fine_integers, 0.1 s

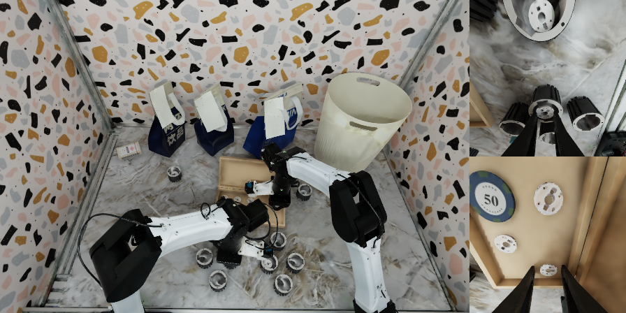R 375 -105 16, 0 2 -100, 99 -11 0, 42. L 179 51 51, 1 0 -100, -99 12 -1, 24. Camera -109 53 868, 63 -1 -78, 0 -100 2
37472,-10489,1625,-23330,-20828,-157,4151,17887,5122,5100,-20794,23511,-78,2361

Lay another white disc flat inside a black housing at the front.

37313,-10847,726,-23489,-20826,210,3958,17887,5122,5100,-20794,23511,-78,1514
